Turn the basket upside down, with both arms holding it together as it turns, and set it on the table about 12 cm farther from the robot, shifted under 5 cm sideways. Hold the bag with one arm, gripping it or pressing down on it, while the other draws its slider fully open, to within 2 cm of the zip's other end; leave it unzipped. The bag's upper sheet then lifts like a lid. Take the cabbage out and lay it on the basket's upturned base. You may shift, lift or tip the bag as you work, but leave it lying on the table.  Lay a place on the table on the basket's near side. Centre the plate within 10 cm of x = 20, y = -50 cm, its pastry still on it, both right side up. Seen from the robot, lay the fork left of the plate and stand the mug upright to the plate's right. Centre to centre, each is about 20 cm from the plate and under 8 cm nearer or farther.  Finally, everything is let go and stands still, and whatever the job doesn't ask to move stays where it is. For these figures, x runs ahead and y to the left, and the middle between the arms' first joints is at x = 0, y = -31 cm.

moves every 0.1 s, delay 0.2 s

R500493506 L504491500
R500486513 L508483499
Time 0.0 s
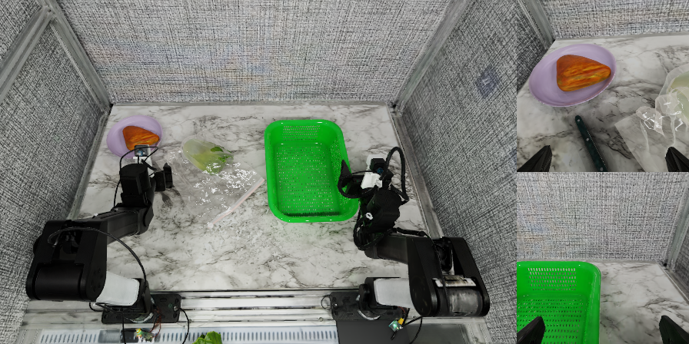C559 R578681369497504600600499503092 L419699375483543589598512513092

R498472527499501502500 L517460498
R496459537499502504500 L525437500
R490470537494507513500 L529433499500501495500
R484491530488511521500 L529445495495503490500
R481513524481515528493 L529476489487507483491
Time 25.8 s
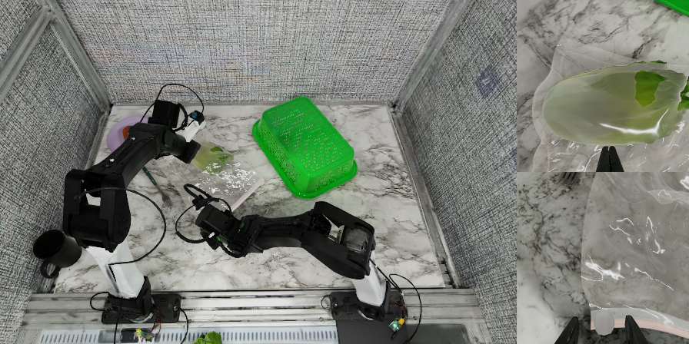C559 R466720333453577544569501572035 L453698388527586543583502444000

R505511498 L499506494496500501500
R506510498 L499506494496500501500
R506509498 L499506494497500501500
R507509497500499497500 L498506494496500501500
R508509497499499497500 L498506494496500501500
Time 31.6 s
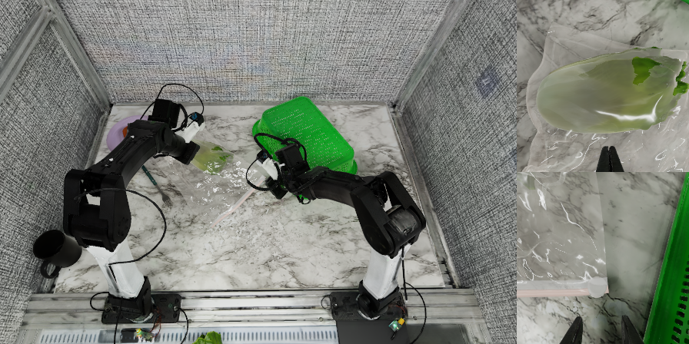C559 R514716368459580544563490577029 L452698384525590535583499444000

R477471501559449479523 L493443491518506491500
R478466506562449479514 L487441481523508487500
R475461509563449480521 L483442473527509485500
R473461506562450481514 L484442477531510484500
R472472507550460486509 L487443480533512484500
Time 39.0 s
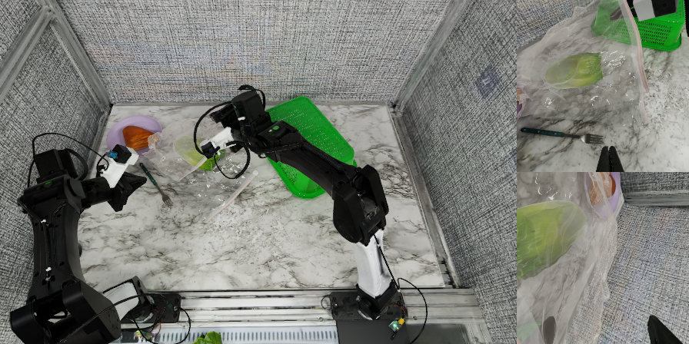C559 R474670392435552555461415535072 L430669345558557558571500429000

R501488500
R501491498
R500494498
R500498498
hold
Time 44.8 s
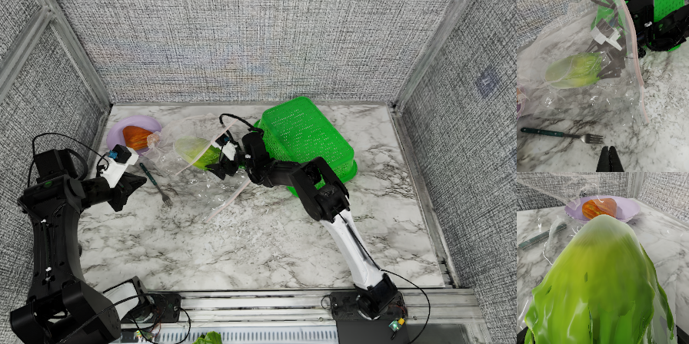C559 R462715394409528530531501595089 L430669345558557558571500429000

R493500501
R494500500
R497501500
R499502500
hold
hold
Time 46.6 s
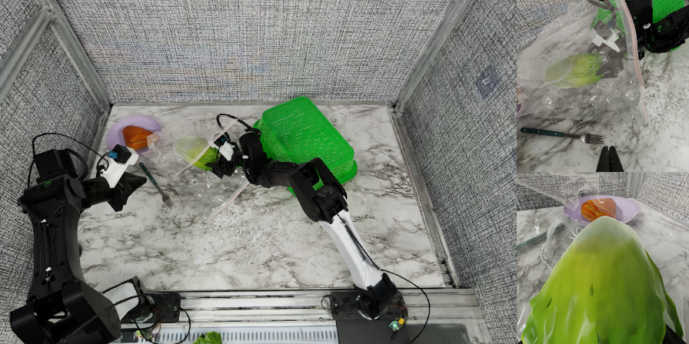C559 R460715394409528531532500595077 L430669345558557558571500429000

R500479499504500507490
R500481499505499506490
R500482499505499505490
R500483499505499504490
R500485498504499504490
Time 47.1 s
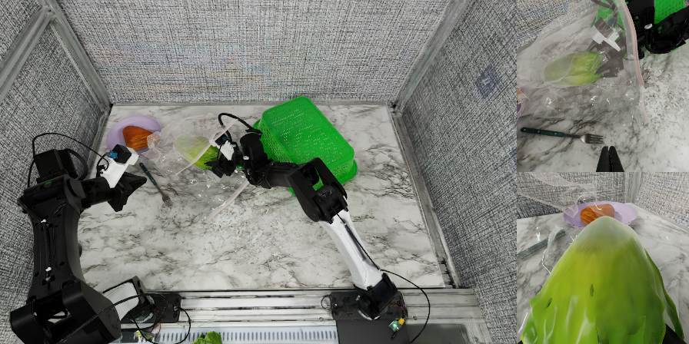C559 R460714394409525532533503594077 L430669345558557558571500429000

R500485498504499504490
R500485499504499503490
R499485500503499503490
R499485500503499502490
R500487500
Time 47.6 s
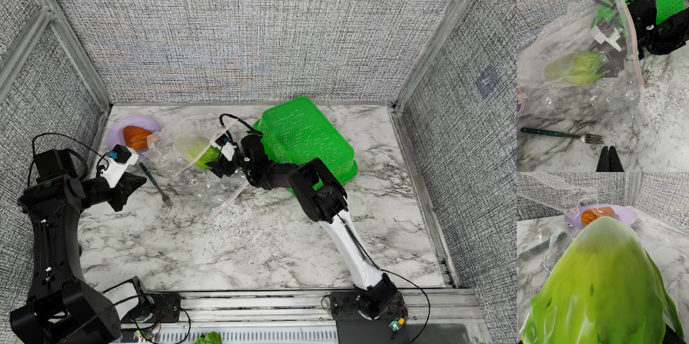C559 R460713394408523532533502594077 L430669345558557558571500429000

R500489500
R500490501
R499491501
R500495501
hold
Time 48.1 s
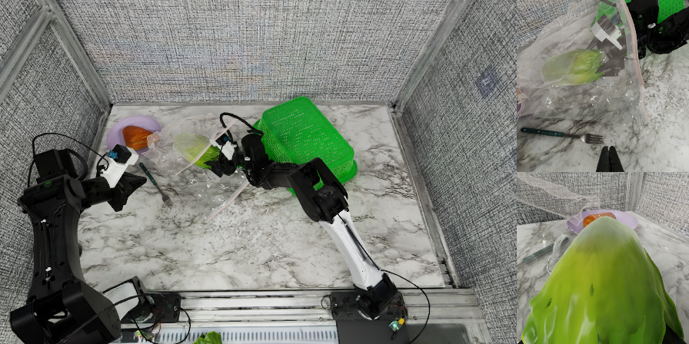C559 R460711393407521531532501595077 L430669345558557558571500429000

hold
R500503500
R500503500
R500502500
R500502500
R500502500
R500502501
R500502501
R500502501
hold
R502501498
R505500496
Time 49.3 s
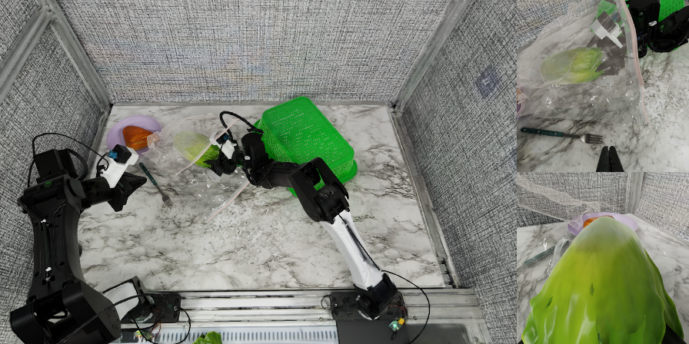C559 R460710394407520532532501595076 L430669345558557558571500429000

R512498490
R517496485
R520489482
R521483483504500503490
R524480483504500504490
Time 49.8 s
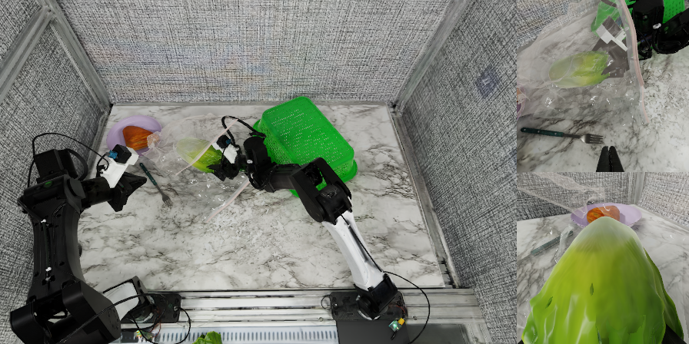C559 R463713389408524531532503595076 L430669345558557558571500429000

R527480483504500504490
R528481481504502503490
R528481479504505503490
R528480474504515502490
R529479471503524501490
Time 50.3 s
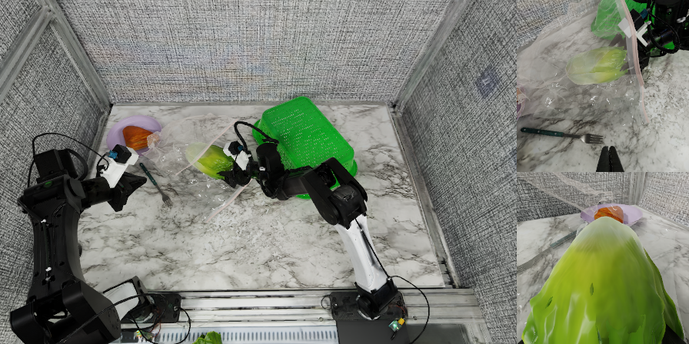C559 R473709381408524531533503594076 L430669345558557558571500429000

R531478471503533501490
R527476469503537502490
R527478475504538502490
R531482483503538502490
R530487495502533502490
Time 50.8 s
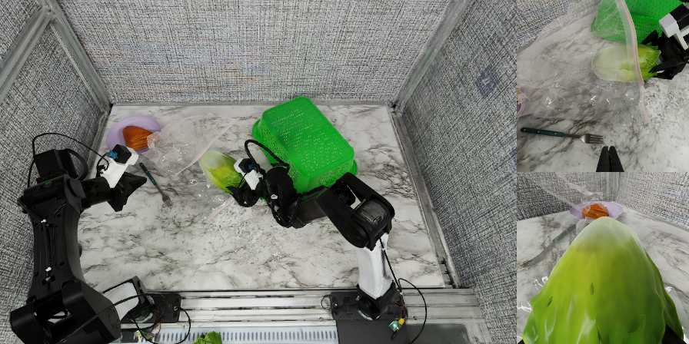C559 R483703364420527554556500583076 L430669345558557558571500429000

R528492501501527502490
R521496505501519502490
R516501504500513502490
R511504503500508501490
R507503501500505501490
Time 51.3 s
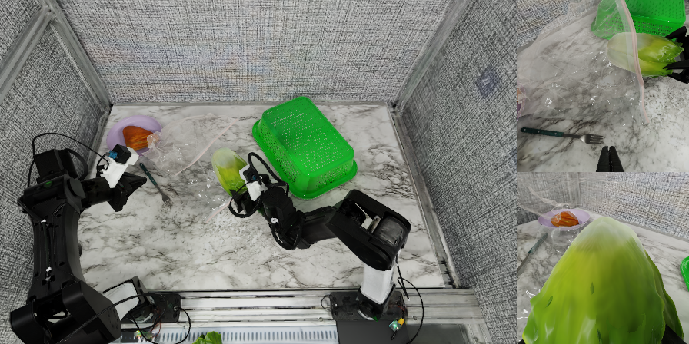C559 R490698360439524575577498564076 L430669345558557558571500429000

R505503500500504501490
R504503499500503502490
R503502499
hold
hold
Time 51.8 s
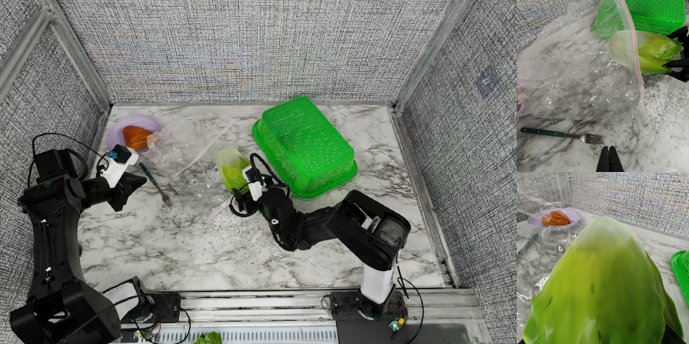C559 R492698361442524578580498560076 L430669345558557558571500429000

R500502500
R500504500
R500505499
R500506499
R500506499
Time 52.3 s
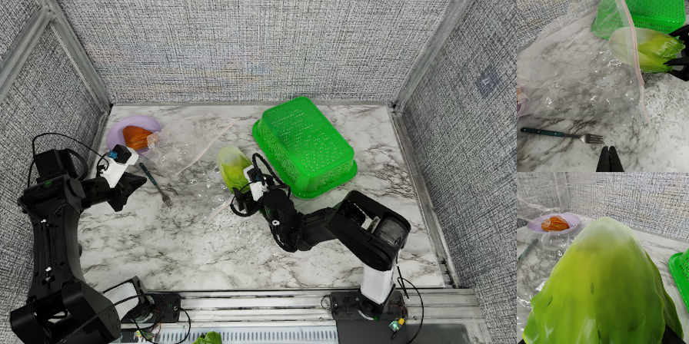C559 R492697361443522579581500559076 L430669345558557558571500429000

R500505500
R500503500
hold
hold
hold
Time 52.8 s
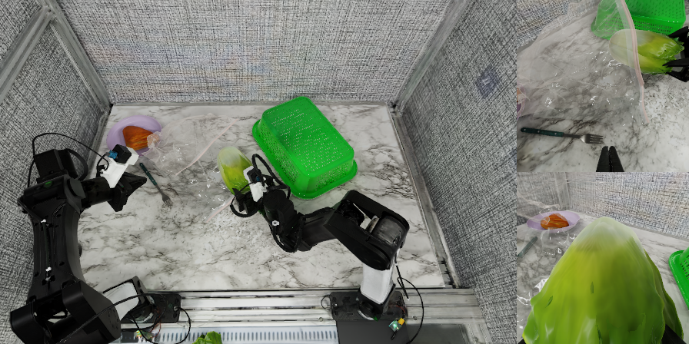C559 R492698361443523579581499559076 L430669345558557558571500429000

R506495501499501499490 L500499502500499501500
R513489502 L499498504499498501500
R530473505499504499490 L498496509497496503500
R544455508500506500490 L496494514496495504500
R556445520502507501490 L495491520496494506500
R559450527501506501490 L493489523496493507500
R559472536498503497490 L497490526496492507500
R555491541495500495490 L501491528497492506500
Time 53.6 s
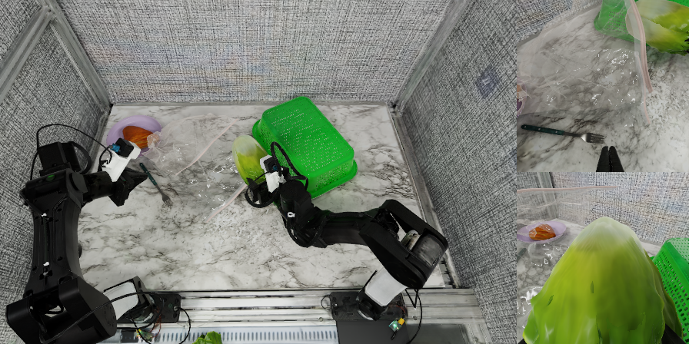C559 R506685365448520583585501553076 L430668348555561557573498432000

R550494547494497495490 L509492534498493505500
R545487550496495497490 L514492540499494504500
R542485552497494497490 L521493546501494504500
R542488551497494497490 L524493550502494503500
R538493546497493497490 L525503535503494503500
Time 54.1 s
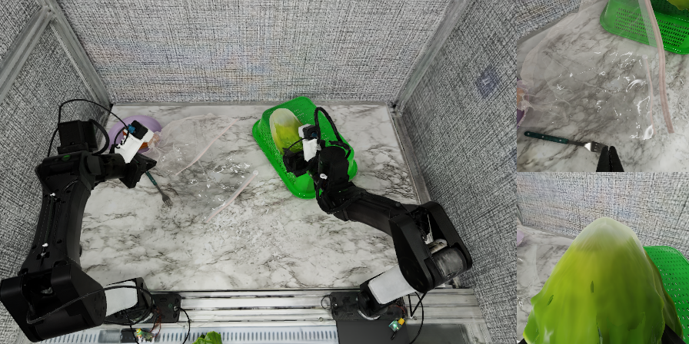C559 R532679385457525587590501545076 L436667358551567554575497434000

R535496541497494498490 L524511522504494502500
R519506524498493498490 L522523504505494502500
R506513511499494499490 L522533492504494502500
R498519501499494499490 L521533489506495502500
R496518500501495500490 L520530492508495501500
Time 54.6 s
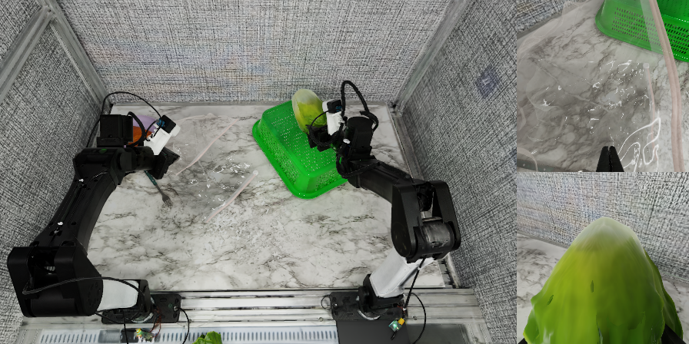C559 R548679404457528586590500544076 L448676364549570552575495434000

R497515499502496500490 L517531497509495501500
R498513499503497500490 L516534499509495500500
R499507500503498500490 L513532503509495500500
R500503501503498500490 L511529506510495500500
R500500501503498500490 L508527510510495500500
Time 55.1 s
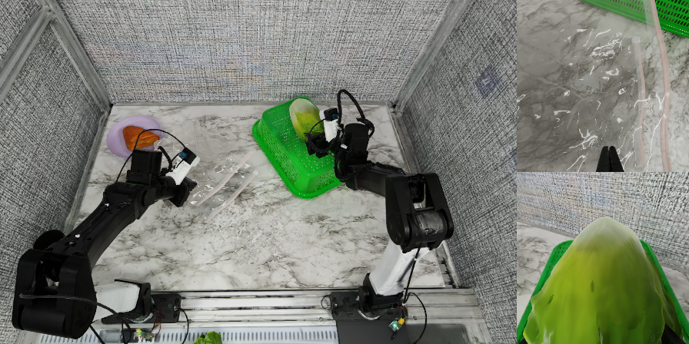C559 R548688403455531584588502547076 L458697355548572550576495435000

R500500500503498499490 L507529511509496500500
L505523511509496500500
L504514512509497500500
L503501514510497499500
L501494514509497499500
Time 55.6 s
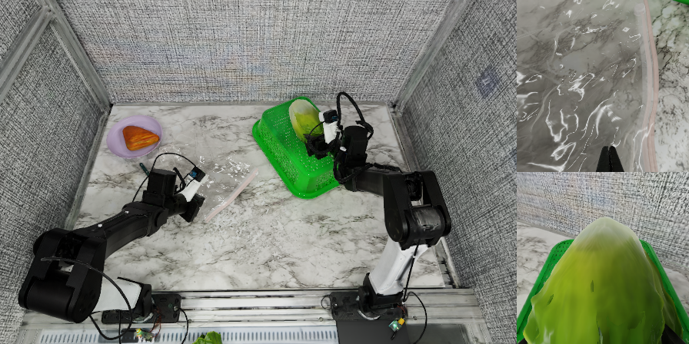C559 R548689404454529584588501548076 L461713352547572551577496436000

L500492512507498500500
L500494509505498500500
L499496507504498501500
L499496507504498501500
L499497505503499501500
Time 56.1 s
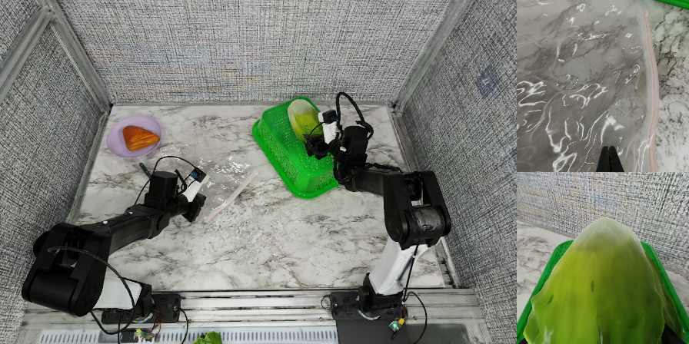C559 R547689403453528584587499549076 L462713354547569555577498437000

L500499503
hold
hold
hold
hold
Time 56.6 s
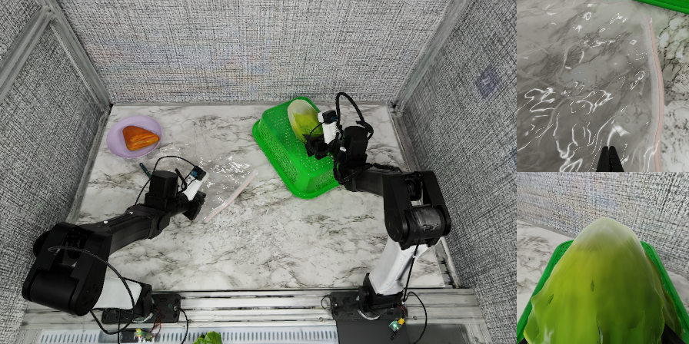C559 R547689403453528583587499550076 L462712356546567558578501438000

R500501501499501501516 L500494499
R500501501499501501516 L500487499
R502498498499501500515 L500471499
R503496496 L500453501
R506489490 L484445499503494499516
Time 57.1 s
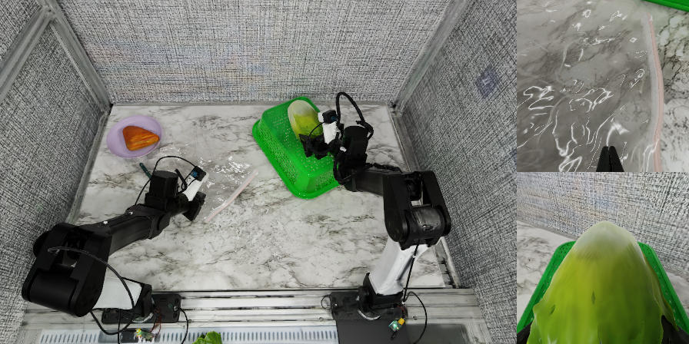C559 R547688403453528584587499550090 L461712355546568557578500438000

R509482485 L467450492503489498516
R512473478 L442465481501481498538
R514467475 L427474477500475498526
R520468463 L423481472499474497539
R525471452497499500500 L424486469499474496526
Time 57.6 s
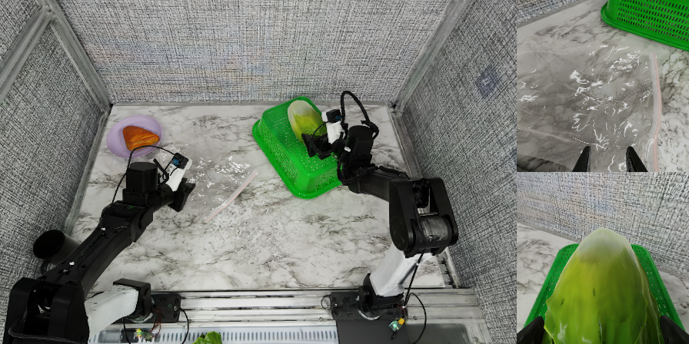C559 R549683400453527584587499549091 L450690355539560570586504449035

R531474446496501500500 L428489465499476495539
R533473446495503500500 L433492462499478495525
R537474453495508500500 L439495457499480496514
R542478459493514500500 L444498454499482496500
R551482467492521501500 L448500451500483497500
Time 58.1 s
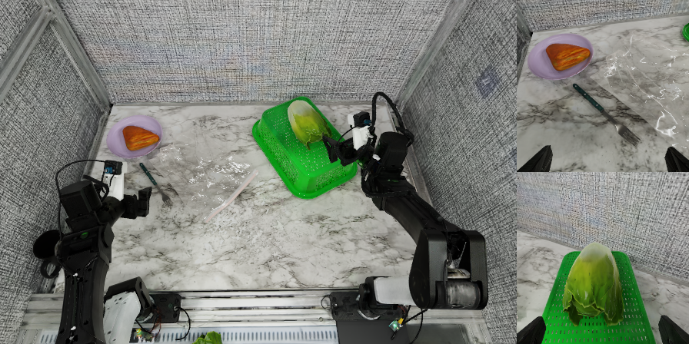C559 R562666384457523587589497545091 L415681344506554584600504491091

R558485472491528502500 L450500449501484497500
R565484477491533502500 L452499449502485498500
R568477479492535503500 L453497451503486499500
R570469479494537502500 L453493455504487501500
R571466477495537502500 L452489457504488502500
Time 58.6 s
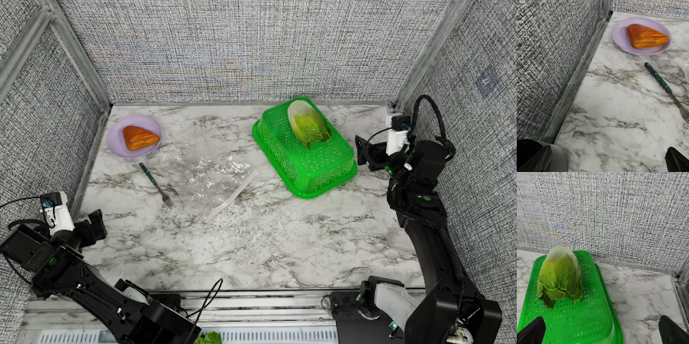C559 R582655373483524596598497519091 L386682322474555579595501531092

R564471477496535503500 L463495469504492504500
R560475477496533503500 L473501481504496505500
R544484480496526503500 L489509495504501505500
R533489483496520503500 L497514502504503505500
R520496488496512502500 L501514504504503503500
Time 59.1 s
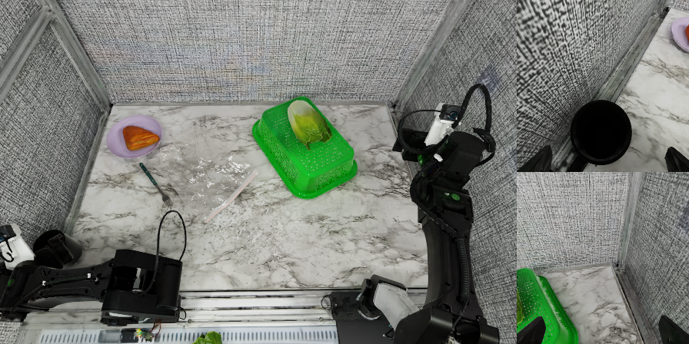C559 R606641369522524595598498478091 L367686305458556572586498551092

R512500491496508502500 L501508504503503504500
R507500493497505502500 L500499504503503504500
R504498493498504502500 L501495503503503503500
R504496494499504501500 L503495503503503502500
R504495494500503501500 L504496503503503501500
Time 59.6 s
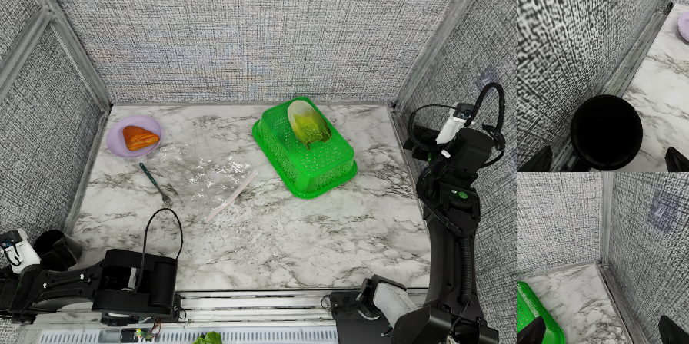C559 R612641367532527591595498468091 L366692305457554572586500551092

R503495495 L504496504503503501500
R501496496 L505496504503503501500
R500497497 L504497503503503500500
R499497498 L504498502502502500500
R499497498 L502499501
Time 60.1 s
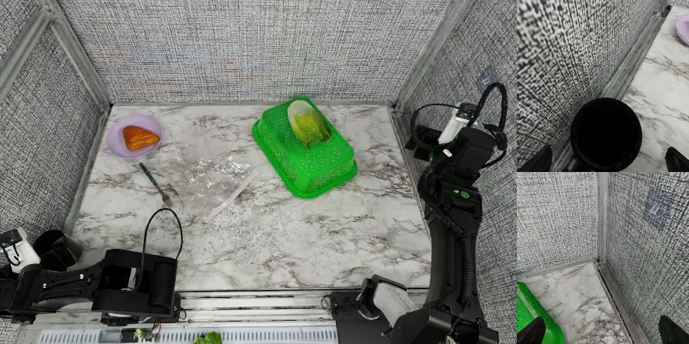C559 R613640366534528590594499465091 L366691306457553573587501550092

R499497499 L502500500
hold
hold
hold
hold
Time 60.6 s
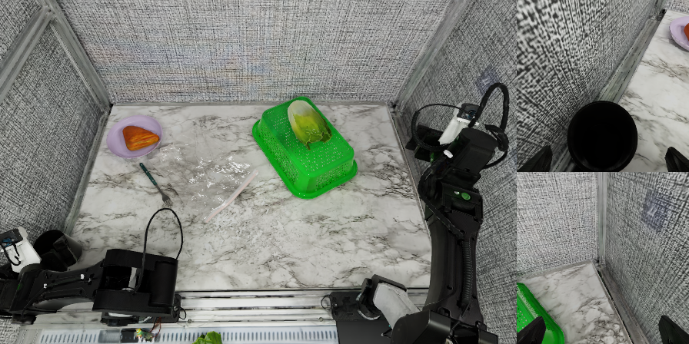C559 R613639365534528590594499465091 L367690306458551575587501548092

hold
hold
hold
L498503500
L497506500
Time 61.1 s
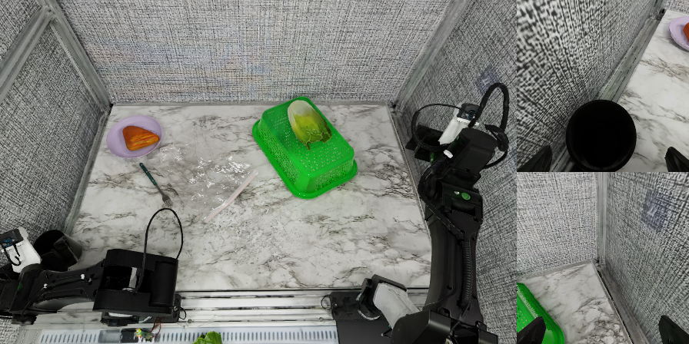C559 R613639365534528590594499465091 L367690306459552575587500549092

L494510501
L490513502
L488514504
L487514505
L487514508500500503500
L486515510499499504500
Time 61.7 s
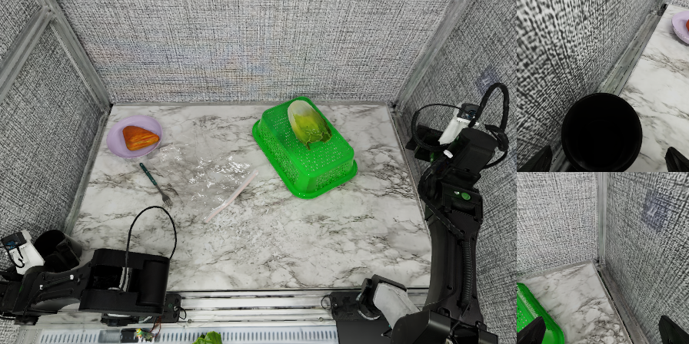C559 R613639365534528590594499465091 L367695306460553575587497549092

L485515510499498504500
L484514509499497504500
L485510507499497504500
L486506505499497503500
L488501502499497504500
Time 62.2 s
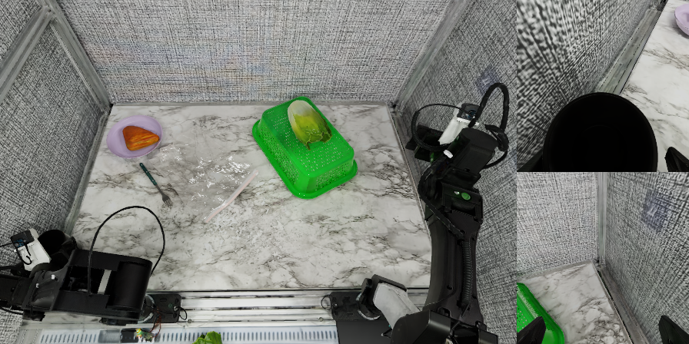C559 R613639365534528590594499465091 L365703310462552576588497547092

L489499501499497503500
L492499500499497503500
L493500500499498502500
L494501500
L494501500
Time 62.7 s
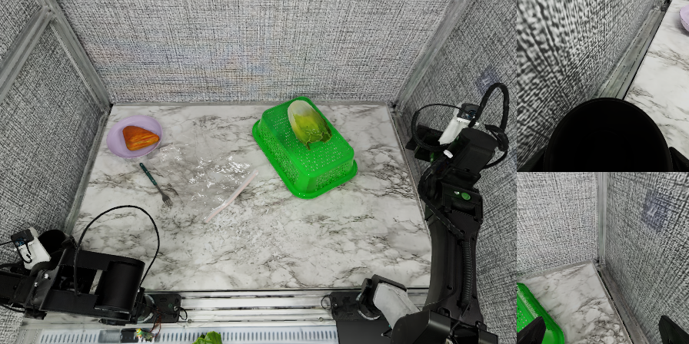C559 R613639365534528590594499465091 L363704311460551576588499547092

L495500500
L496500500
L498500500
hold
hold
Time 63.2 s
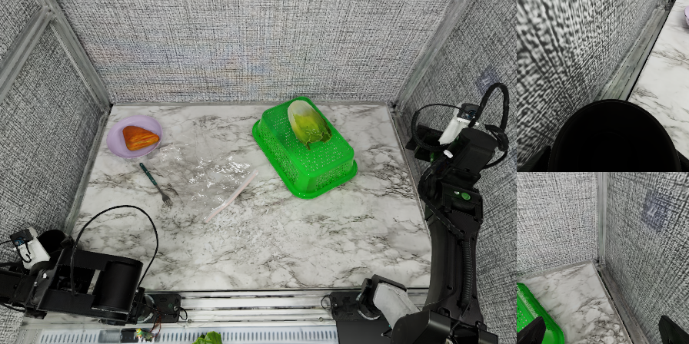C559 R613639365534528590594499465091 L362704311458552575587500548092

hold
hold
L500500500500500500460
L500500500500500500460
L500500499500500499460
L500500499500500500460
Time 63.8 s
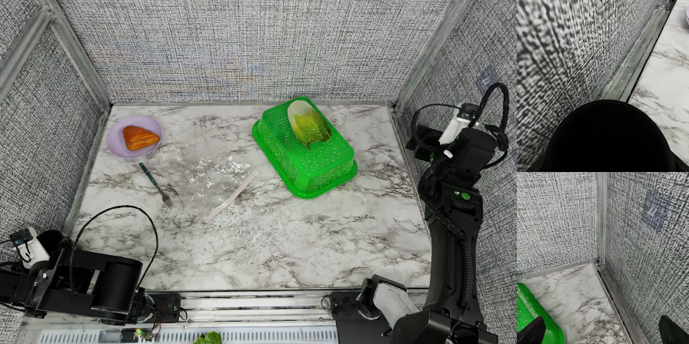C559 R613639365534528590594499465091 L362704311458551575587500549082

L500500499500500500460
L501494500
L502488501
L505471502
L506456503
L521445513501508501490
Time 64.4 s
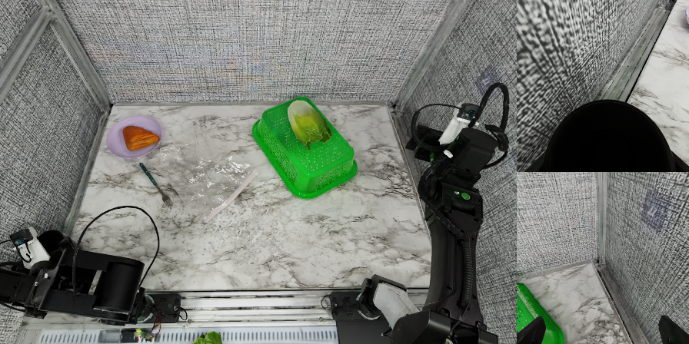C559 R613639365534528590594499465091 L363704311458553574587499549083

L535441523502515503490
L563450535502526502490
L584460542502533500490
L596464545502538499490
L597463543503539499490
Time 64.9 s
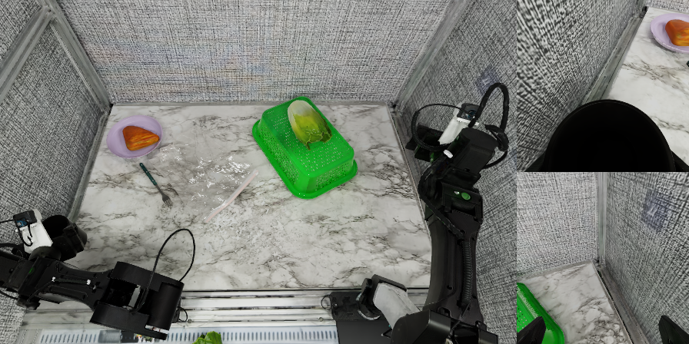C559 R613639365534528590594499465091 L375689318469554579593501536083

L595462537504537500490
L591464532504533500490
L591467525504530500490
L589468521505528500490
L589469516507525500490
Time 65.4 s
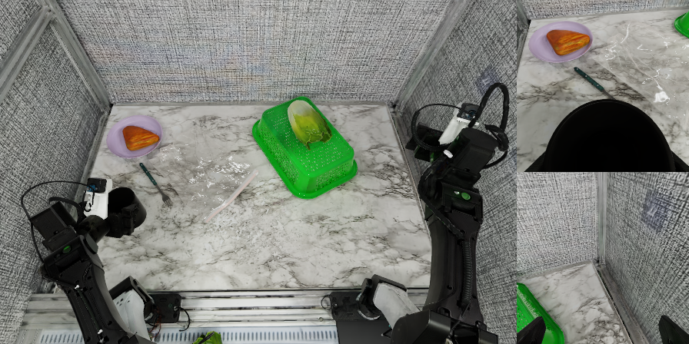C559 R613639365534528590594499465091 L413682334514555582599499484083

L588468516509523500490
L589467518511521499490
L591464521512520497490
L594460522514519495490
L598456522516519492490
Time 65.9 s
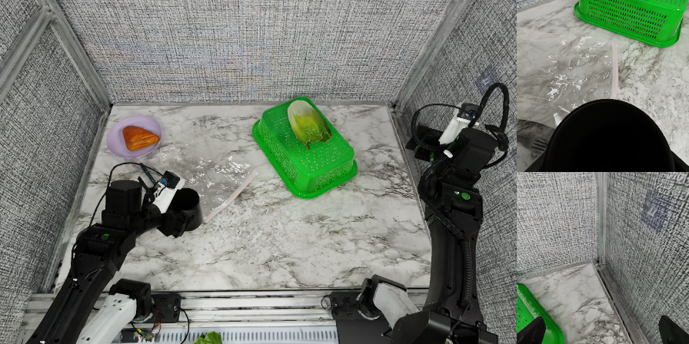C559 R613639365534528590594499465091 L459684334553562558576495436083

L601454519517516489490
L605453515516515487490
L608455509515512486490
L610457505514509486490
L611459501513506485490
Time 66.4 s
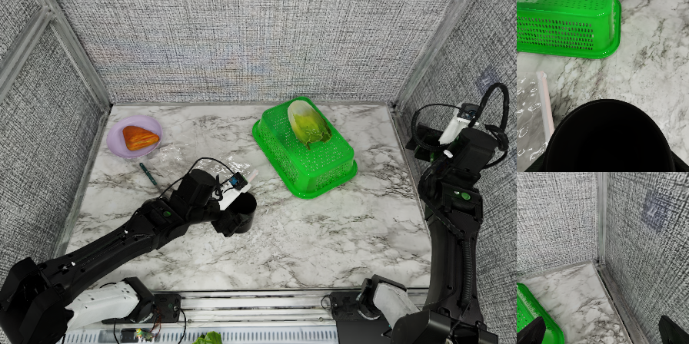C559 R613639365534528590594499465091 L493686334565566539555496416083

L612460499511505485490
L612460497510504485490
L612461496509504485490
L611462494508504485490
L611464492506504485490
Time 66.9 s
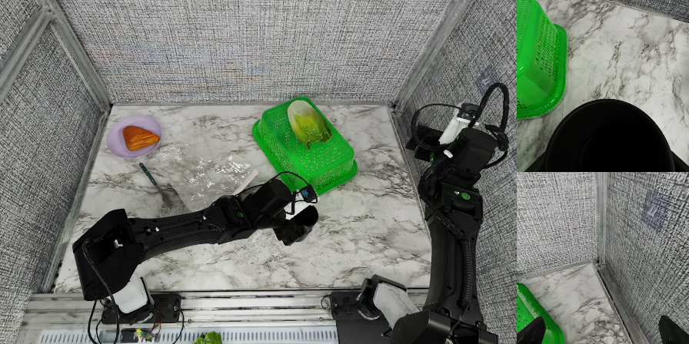C559 R613639365534528590594499465091 L538688327571564528538499407083

L609467490505504487490
L606471487504505489490
L584481491503504490490
L562492495503502492490
L535504502502500494490
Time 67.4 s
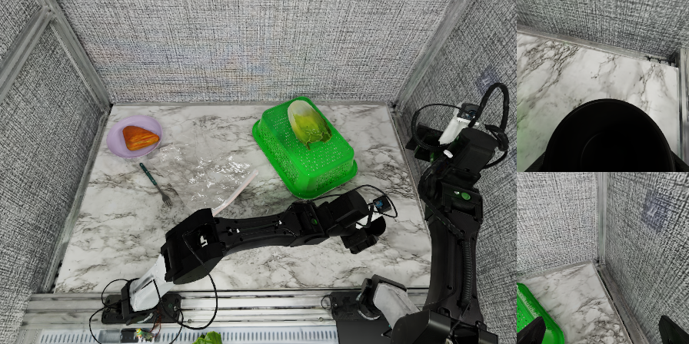C559 R613639365534528590594499465091 L582688322578558523528500404083

L525508508502498494490
L520506511502498493490
L523499512503498490490
L522486511504498488490
L518484510504498488490
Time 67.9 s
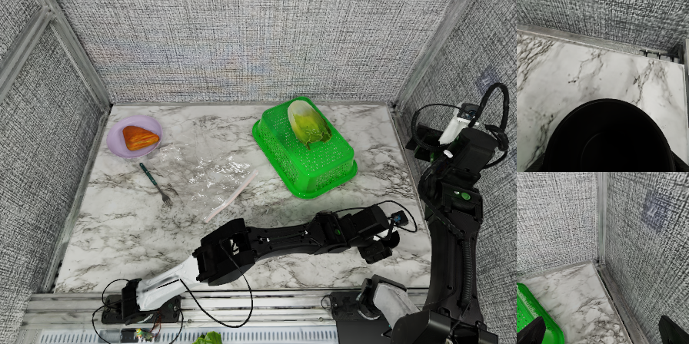C559 R613639365534528590594499465091 L593703319576562519525500403082

L514488509503498490490
L512492508503498491490
L510495508502498492490
L509498508502498493490
L507499507502498494490
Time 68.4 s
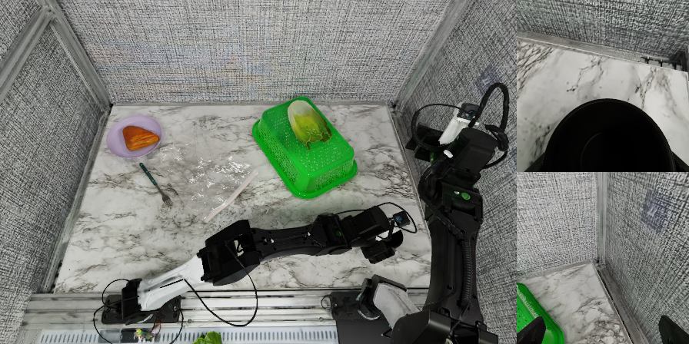C559 R613639365534528590594499465091 L596704320579558520525500403082

L506500507502498494490
L505499506502498495490
L505499506501498496490
L504499506501498497490
L504499506501498497490
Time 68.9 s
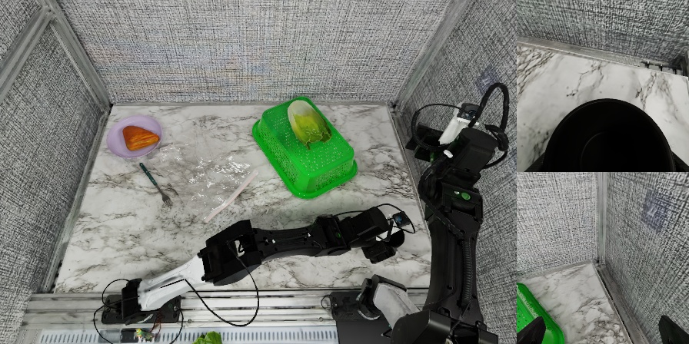C559 R613639365534528590594499465091 L597704320581555521525500403082

L504499506501498497490
L503499506501498497490
L502499505
L501498504
L500499503
